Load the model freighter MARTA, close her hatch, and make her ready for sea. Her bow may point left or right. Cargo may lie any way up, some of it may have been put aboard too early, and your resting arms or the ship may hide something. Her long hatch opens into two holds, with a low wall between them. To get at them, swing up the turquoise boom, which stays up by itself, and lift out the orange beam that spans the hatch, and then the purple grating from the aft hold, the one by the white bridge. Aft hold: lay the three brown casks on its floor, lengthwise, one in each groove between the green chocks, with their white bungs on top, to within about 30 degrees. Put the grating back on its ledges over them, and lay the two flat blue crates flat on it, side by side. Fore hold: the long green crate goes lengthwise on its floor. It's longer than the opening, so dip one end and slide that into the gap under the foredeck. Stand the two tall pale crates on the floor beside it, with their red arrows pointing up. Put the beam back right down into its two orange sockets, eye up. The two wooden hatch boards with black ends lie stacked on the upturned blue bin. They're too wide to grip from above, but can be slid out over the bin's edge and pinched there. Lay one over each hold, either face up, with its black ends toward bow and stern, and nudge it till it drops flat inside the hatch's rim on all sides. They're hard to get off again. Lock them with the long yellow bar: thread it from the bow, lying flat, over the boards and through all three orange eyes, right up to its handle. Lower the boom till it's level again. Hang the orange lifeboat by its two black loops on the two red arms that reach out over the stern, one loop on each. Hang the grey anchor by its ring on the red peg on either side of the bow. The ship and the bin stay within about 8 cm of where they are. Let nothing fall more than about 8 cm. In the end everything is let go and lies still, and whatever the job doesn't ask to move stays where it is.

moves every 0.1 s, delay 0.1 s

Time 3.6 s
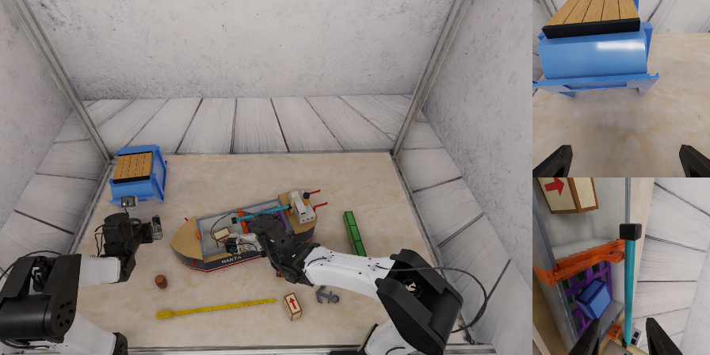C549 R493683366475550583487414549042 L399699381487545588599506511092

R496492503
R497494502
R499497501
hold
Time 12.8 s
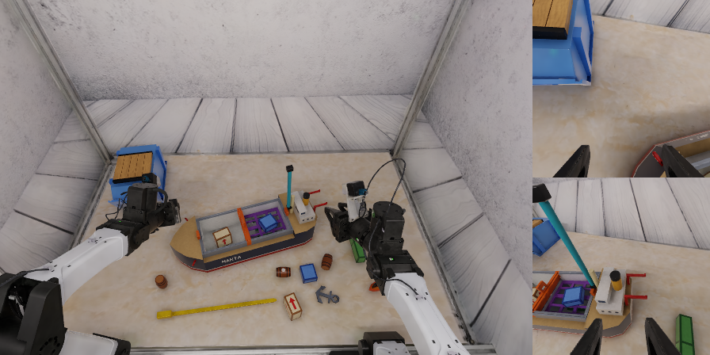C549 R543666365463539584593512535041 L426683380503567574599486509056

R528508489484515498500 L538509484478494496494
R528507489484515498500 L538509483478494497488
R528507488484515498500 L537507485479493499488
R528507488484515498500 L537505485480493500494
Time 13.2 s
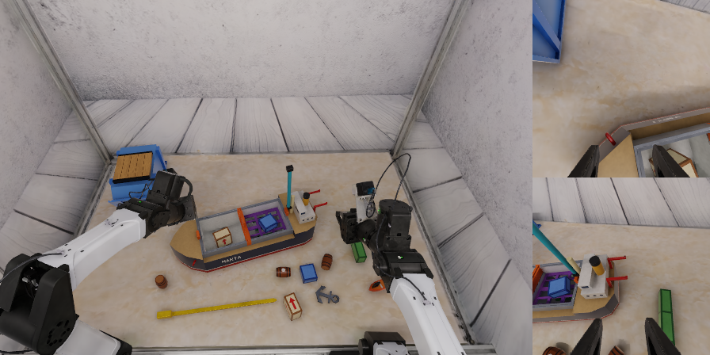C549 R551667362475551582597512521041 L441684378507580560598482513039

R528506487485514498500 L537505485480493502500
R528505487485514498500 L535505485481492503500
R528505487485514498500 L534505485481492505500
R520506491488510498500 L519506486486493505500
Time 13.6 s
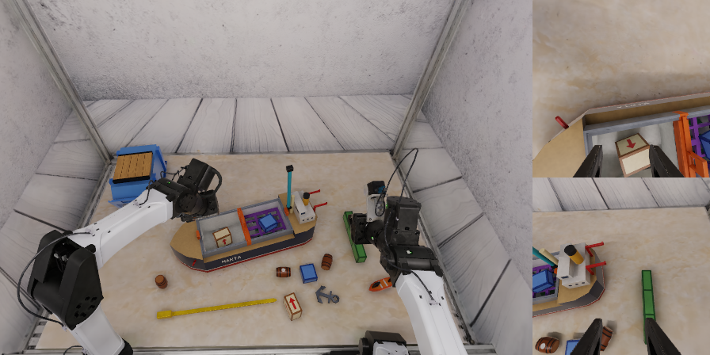C549 R559667358487562577599511508041 L457684378506588547597483519039

R520506491488510498500 L519505486487494506500
R522506490487511498500 L521505486487494508500
R525503491487512498500 L530502490488495508500
R519502493490510498500 L521504489490496507500
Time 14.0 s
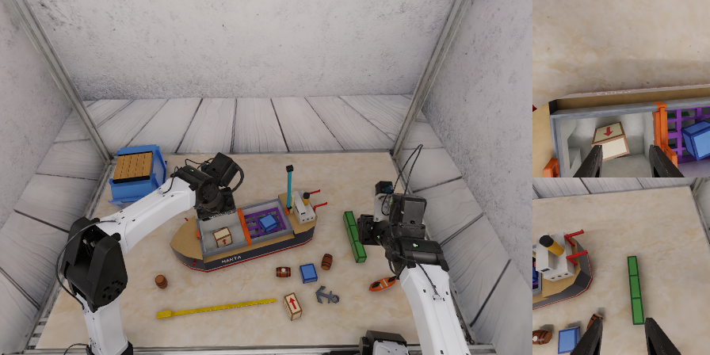C549 R565668356496570571600508497041 L468684377503592538596487523039

R517504493490509498500 L511504486490496508500
R517504492490509498500 L506502488491495508500
R518502494491509499500 L510500492493496508500
R517501494492508499500 L509502490493497508500
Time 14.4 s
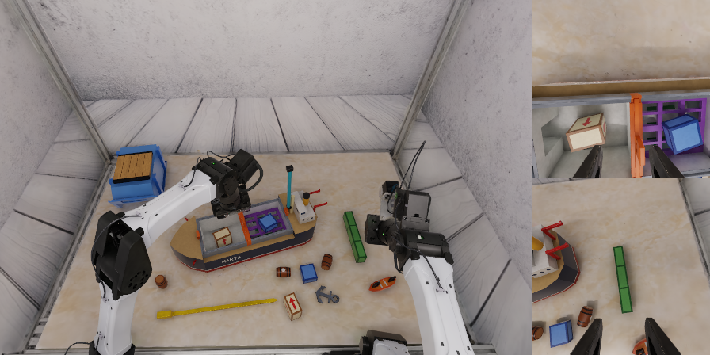C549 R569668354503576565599505490041 L475683377500594533596490526039

R514501495493507499500 L505504488493497508500
R512501496494506499500 L501504489494497508500
R511501497494506499500 L498504491495498507500
R512501497494506499500 L497503491496498507500
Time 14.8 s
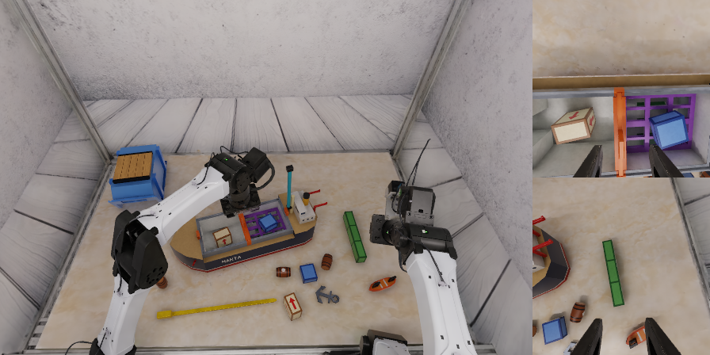C549 R572669352507580560599503485041 L480683376498595530596493528039

R513501497494506499500 L497503492496498507500
R513501496494506499500 L498503492496499506500
R510500497495505499500 L497504493497499506500
R507500499497504500500 L494504492497499506500
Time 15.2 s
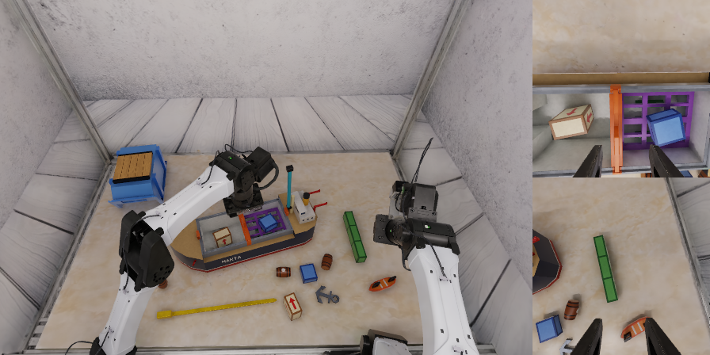C549 R575669351510582556598500481041 L481683376497596528596495528039

R505500500498503500500 L494504493497499506500
R504500501498503500500 L494503495498499505500
R504500501 L495504495498500505500
R504500502 L495504495498500505500
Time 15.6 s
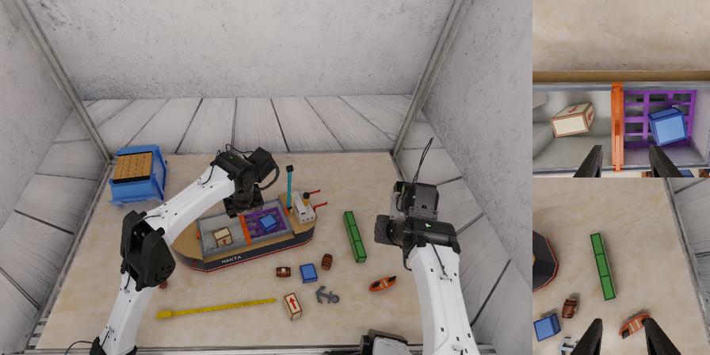C549 R576669350511583555598500480041 L480683375496596527596496529039

R503499502 L495504496498500504500
R502499501 L496503497499500503500
L497500499
hold
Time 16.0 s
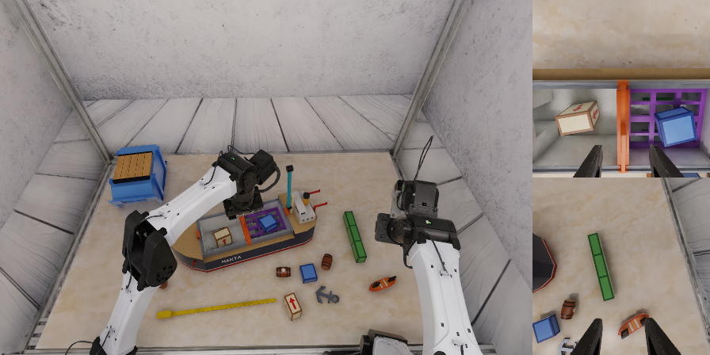C549 R576669351512583554598500479041 L479684374493596526596500529039

hold
hold
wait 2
L504510498
L507520497501500498500
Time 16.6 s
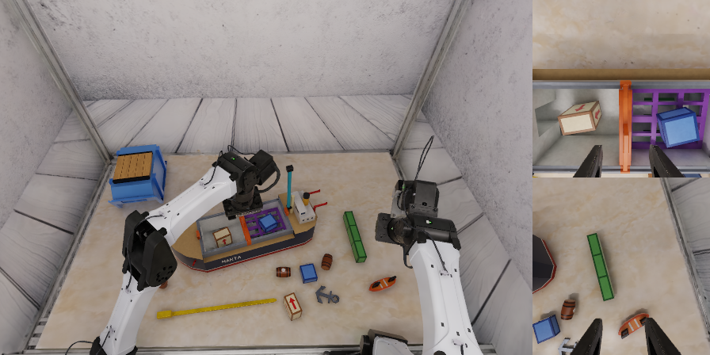C549 R576669351512584554598500478041 L479684374492596526596500529039

L505526496
L504521498501500498500
L504505503504500496500
L505496505505499495500
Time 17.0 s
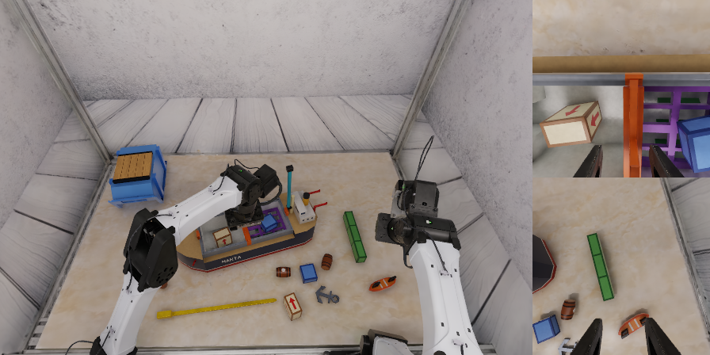C549 R576669351512584554598500478041 L479696372489597522596505528039

L503493503504500495500
L503489502503500496500
L502487502503500496500
L502486502503500496500
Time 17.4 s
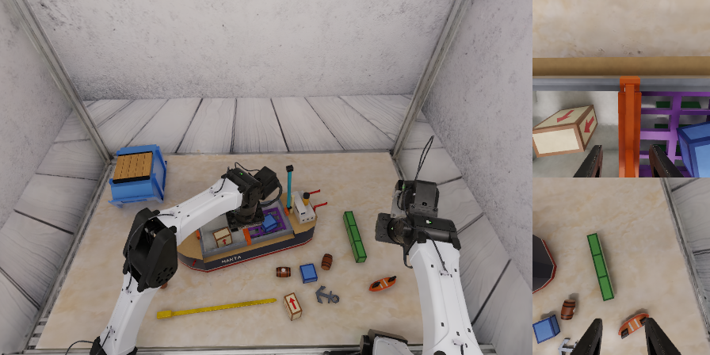C549 R576669351512584554598500478041 L479698372489597523596504529039

L502486502503500496461
L502486502503500496461
L501488501503500497483
L500492500502500498486
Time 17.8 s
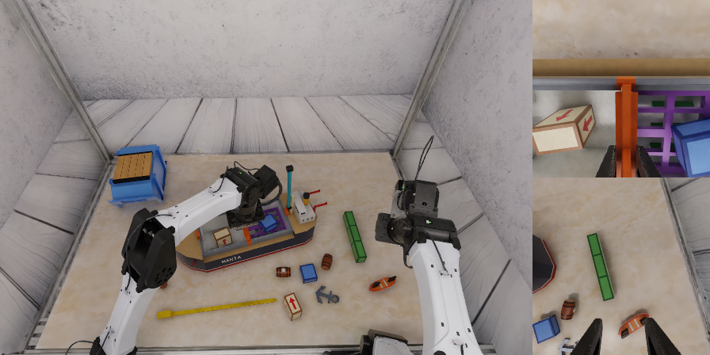C549 R576669351512584554598500478041 L480695372491597525596501529015

L500498500500500499486
L500503500499500500486
L499500500
L499495499
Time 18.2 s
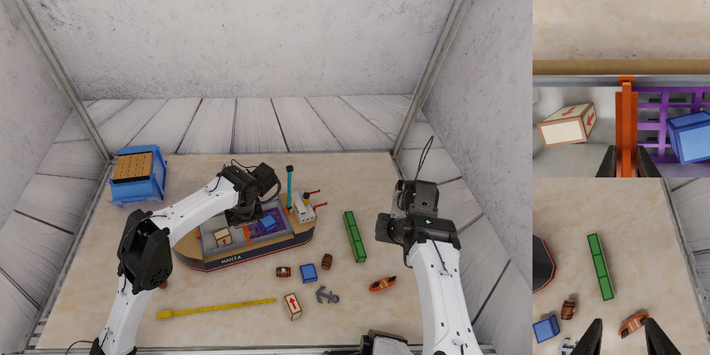C549 R576669351512584554598500478041 L480693372492596526596500529015

L500491499
L501486500
L500485500
L499487499
L498489498
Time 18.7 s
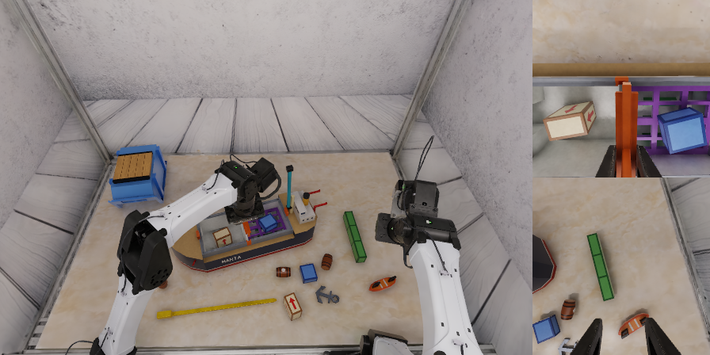C549 R576669351512584554598500478041 L480687373494596527596498529015

L498490497497500502490
L498495497497500502490
L498501497496500503490
L497507497496500503490
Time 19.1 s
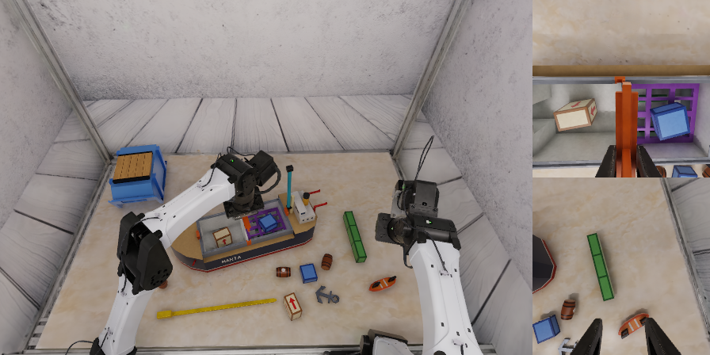C549 R576669351512584554598500478041 L480682373495596528596497529015

L498509499496500503490
L499511499497500503490
L500511499497500503490
L500511500497500502490
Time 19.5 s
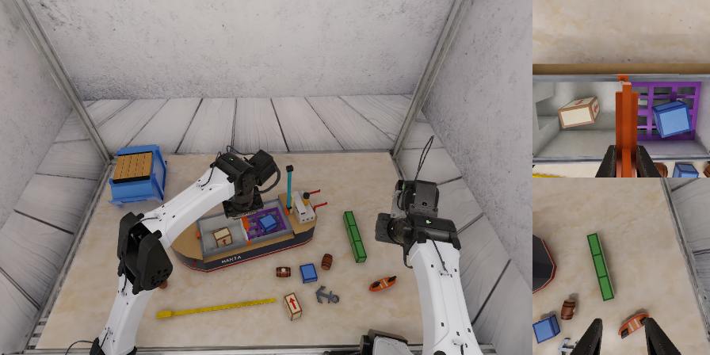C549 R576669351512584554598500478041 L480682372494596528596498529015

L500510500497500502490
L500506500
L501502500
hold
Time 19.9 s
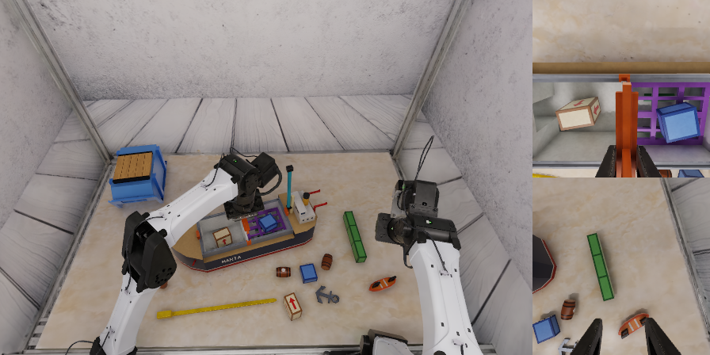C549 R576669351512584554598500478041 L480684372492596525596500529015

hold
hold
L502507501501500499490
L504513503
L503513503502500498490
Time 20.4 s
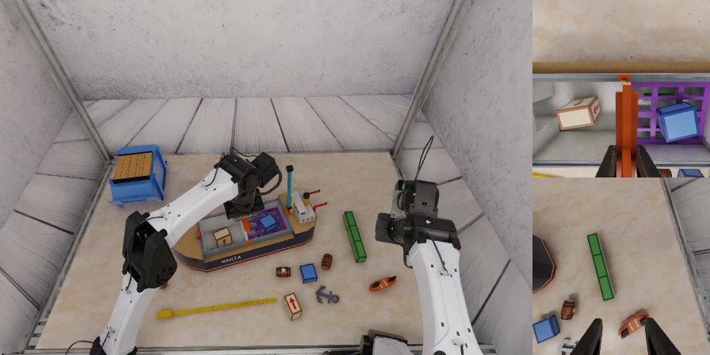C549 R576669351512584554598500478041 L480686372491597524596501529015

L502511503502500498490
L502510502
L502505502502500498490
L502502501502500498490
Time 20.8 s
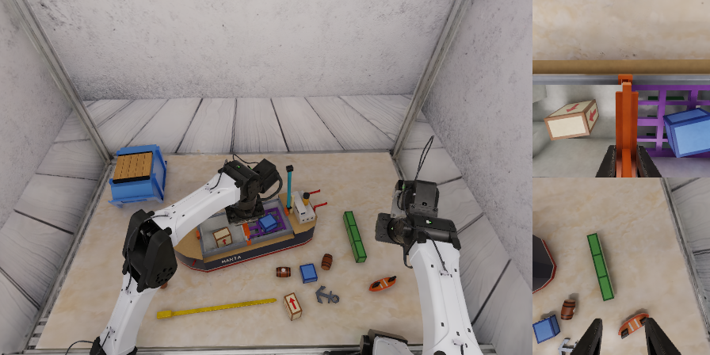C549 R576669351512584554598500478041 L480692372491597523596502529015

L501501501502500498490
L500504500
L500503500
L500500501502500498490
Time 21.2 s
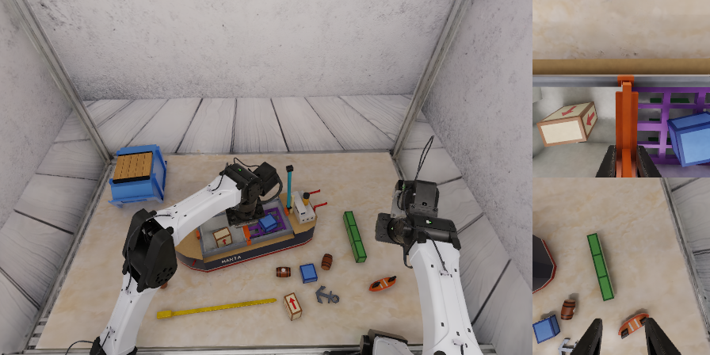C549 R576669351512584554598500478041 L480694372490597523596503529015

L501497501503500497490
L501496501503500498490
L501494500503500498490
L501491501503500497490
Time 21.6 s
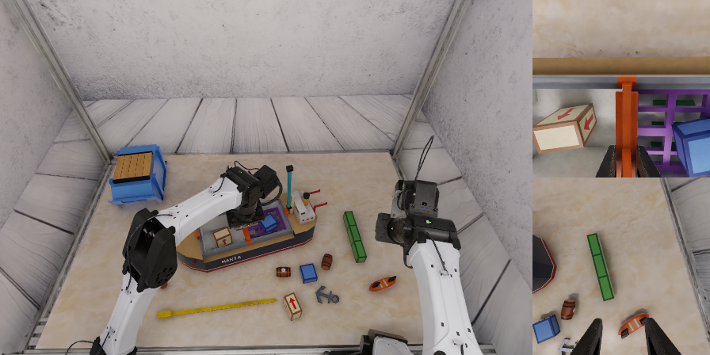C549 R576669351512584554598500478041 L480696372490597523596503529015

L500491501503500497490
L500490501503500498490
L500490501503500498490
L501489501503500498490
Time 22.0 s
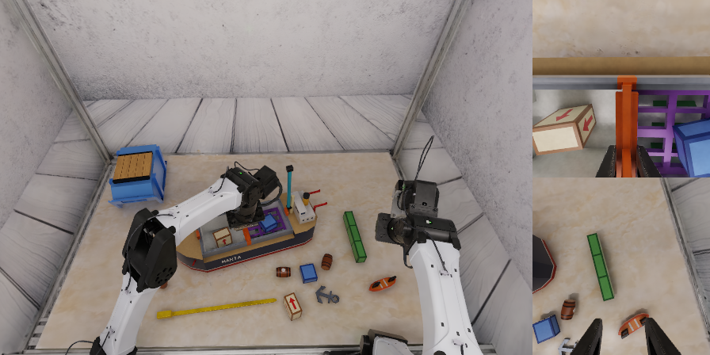C549 R576669351512584554598500478041 L480696372490597523596502529015

L500491501
L500495501
hold
L499503500
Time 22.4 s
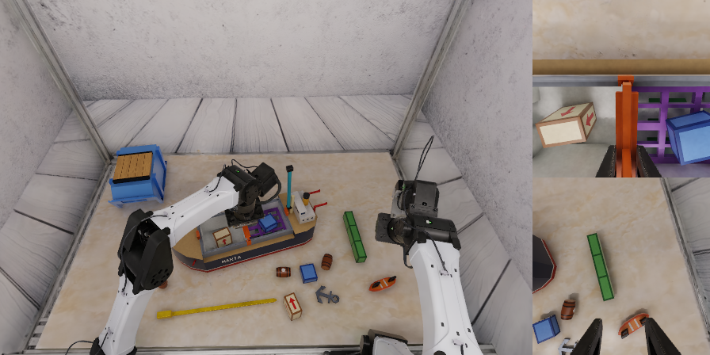C549 R576669351512584554598500478041 L480693372492596525596500529015

L499503500
L499502500
hold
hold
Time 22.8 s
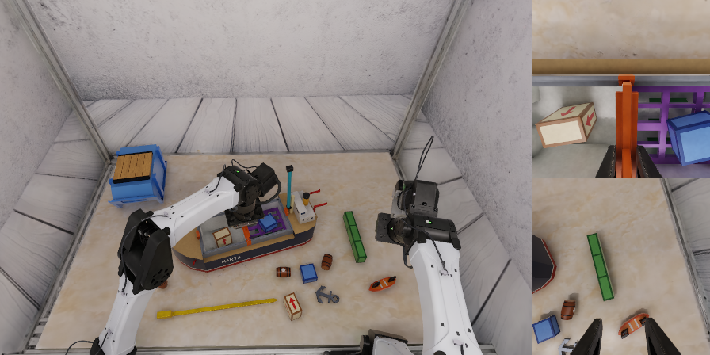C549 R576669351512584554598500478041 L480693372492596525596500529015

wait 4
L500497500
L500492500
L500486500
L500481500
L499480499
L498482498
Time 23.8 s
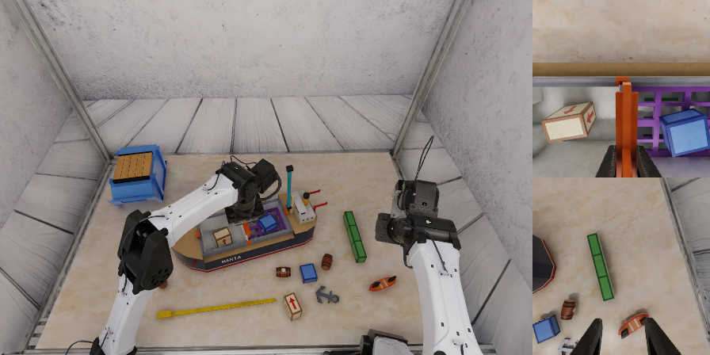C549 R576669351512584554598500478041 L481688373494596527596498529015

L499486497497503502490
L500491497496506502490
L486501503494511503490
L472509509493515504490
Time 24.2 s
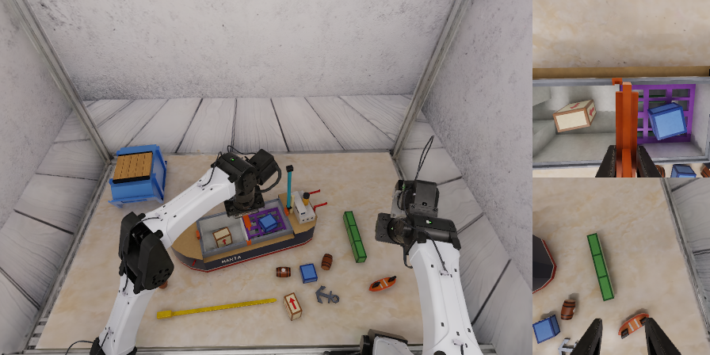C549 R576669351512584554598500478041 L481681373495596529597497525015

L463512512492517503490
L458505517493519501490
L463492519496522497490
L469486518499523495490
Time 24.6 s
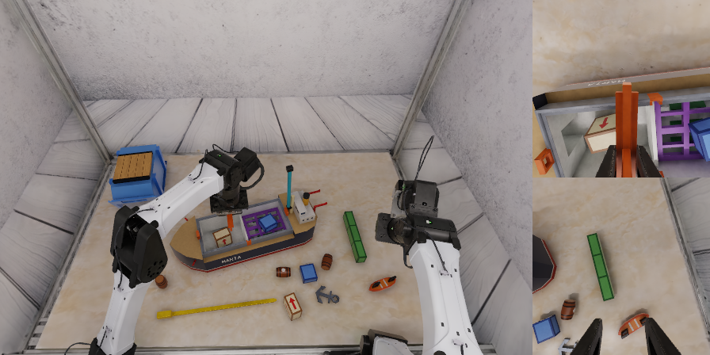C549 R576669351512584554598500478041 L466687378492598520599506512015

L470488517499524495490
L469492517499524495490
L470494518499523495490
L469497518501523495490
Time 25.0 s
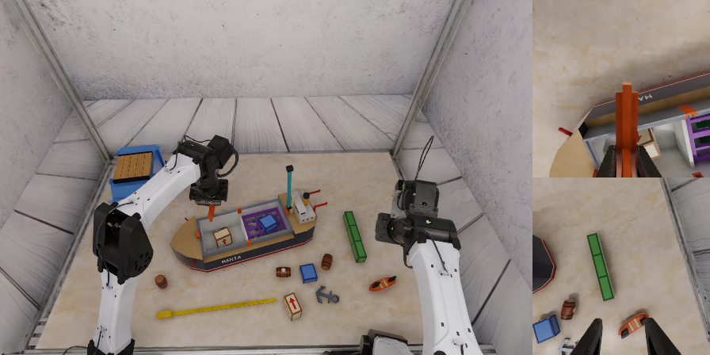C549 R576669351512584554598500478041 L453685385497598519600504494015

L470498519502523495490
L472498519503523495490
L475503522505523495490
L477510522506523495490
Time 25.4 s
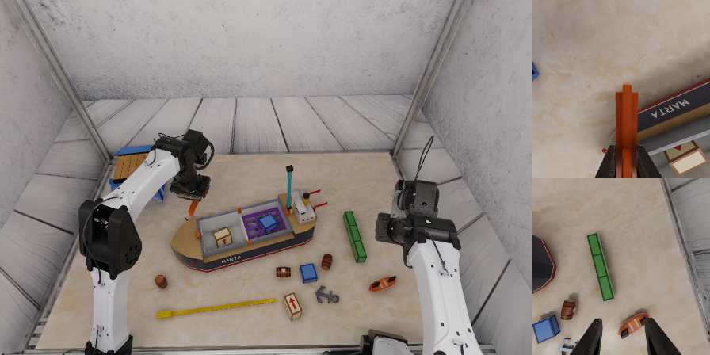C549 R576669351512584554598500478041 L441687391501598520597504477015

L479516522506523495490
L481520521507520495490
L483523521507518495490
L485528518506516495490
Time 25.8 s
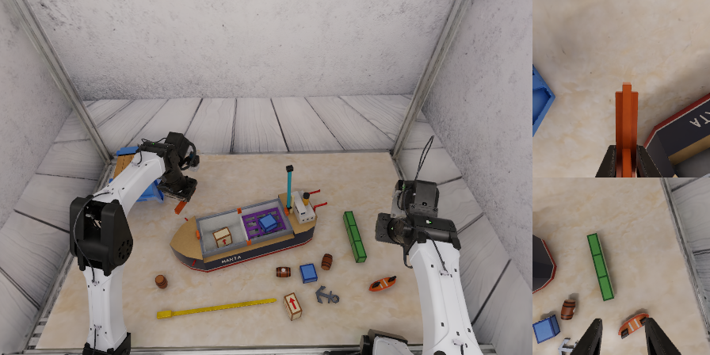C549 R576669351512584554598500478041 L431695395504598521592504462015

L489526515505513495490
L493526513504510495490
L499520509503507495490
L503517507502505495490
